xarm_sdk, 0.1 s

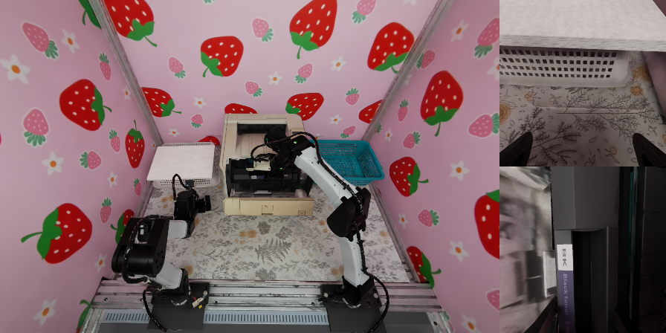R 395 -6 208, 23 35 -91, 97 0 24, 47. L 372 304 62, 84 5 -53, 7 -100 3, 95. Camera -127 55 888, 64 1 -77, 1 -100 0
right.set_servo_cartesian([395.2, -6.3, 208.2, 165.0, -19.5, 95.3])
right.set_gripper_position(420)
left.set_servo_cartesian([371.6, 304.2, 61.8, 177.2, -57.6, 6.4])
left.set_gripper_position(850)

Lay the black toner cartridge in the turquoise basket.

right.set_servo_cartesian([385.3, -1.1, 238.5, 160.8, -22.5, 96.4])
right.set_gripper_position(16)
left.set_servo_cartesian([371.7, 304.2, 62.0, 177.2, -57.7, 6.4])
